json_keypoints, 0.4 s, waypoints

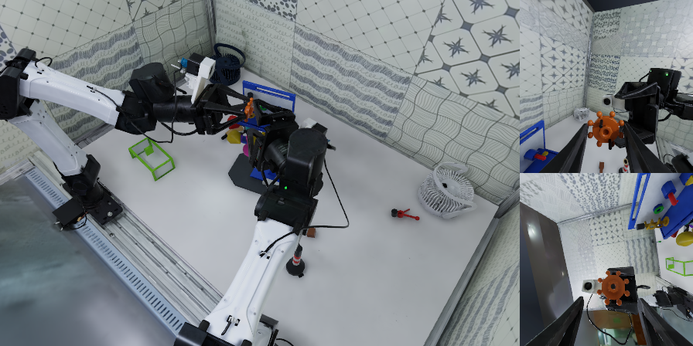R 262 -86 381, 36 93 1, -18 8 -98, 67. L 271 -45 377, 45 -87 21, -89 -43 15, 46. Camera -112 -423 856, 46 40 -79, 66 -75 0
{"right": {"points": [218.6, -197.5, 380.3, 270.2, -89.2, 423.6, 254.4, -82.4, 338.5]}, "left": {"points": [217.0, 58.7, 352.3, 241.8, -59.6, 382.4, 301.0, -31.0, 372.6]}}

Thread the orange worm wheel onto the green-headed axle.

{"right": {"points": [225.1, -185.4, 380.5, 276.7, -77.2, 424.7, 261.0, -70.1, 339.0]}, "left": {"points": [217.1, 58.6, 352.1, 262.5, -49.8, 378.7, 280.5, -41.0, 375.7]}}
